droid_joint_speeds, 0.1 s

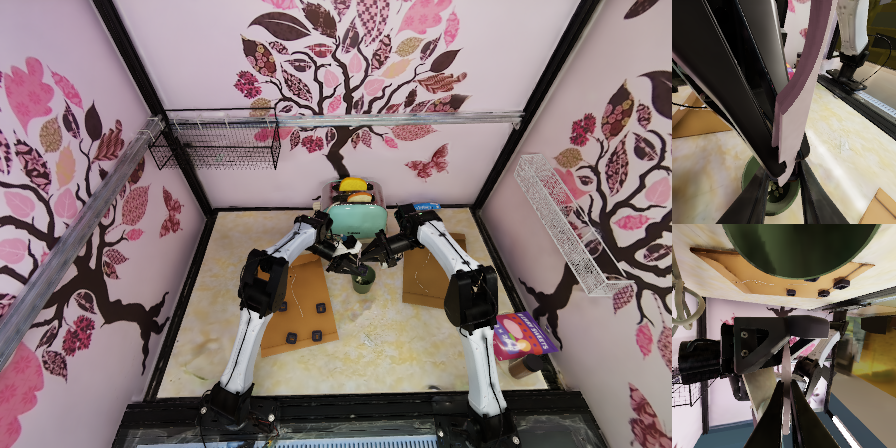R joints 19 138 127 -75 -72 90, 401 -1 192, -28 91 -32, -95 -32 -7, 9. L joints -18 140 118 -68 70 88, 397 8 134, -29 -89 -35, -95 30 2, 30. Camera -85 39 907, 65 5 -76, 8 -100 0

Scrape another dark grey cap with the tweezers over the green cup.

[-0.06, 0.02, 0.03, -0.05, -0.07, -0.11, 1.00, 0.00, -0.01, -0.04, 0.05, 0.00, -0.03, 0.79]
